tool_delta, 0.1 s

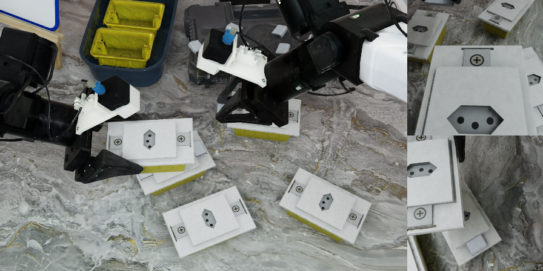R 35 566 408, -72 70 4, 10 5 99, 26. L -97 596 365, 84 54 6, 6 2 -100, 77. Camera 746, 1 84 54, 100 -1 0

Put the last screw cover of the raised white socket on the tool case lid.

R488525487498503500474 L477528480500497496459
